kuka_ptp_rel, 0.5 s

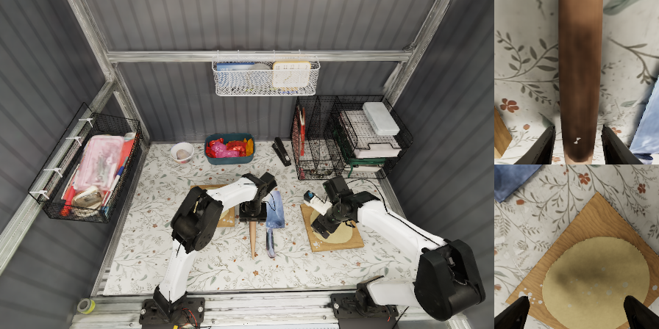R joints 17 77 49 -45 0 -29, 261 -220 84, 27 9 -96, 70 -70 13, 88. L joints -42 123 92 -59 -1 -39, 300 39 16, -2 1 -100, -3 -100 -1, 44. Camera -117 65 882, 63 -1 -77, -2 -100 -1

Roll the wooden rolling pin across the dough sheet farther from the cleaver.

R: PTP_REL {A1 2.84, A2 2.53, A3 1.49, A4 0.26, A5 0.93, A6 5.64}
L: PTP_REL {A1 0.73, A2 -5.05, A3 3.08, A4 -7.57, A5 -0.99, A6 3.16}
L: GRIP(44.3)
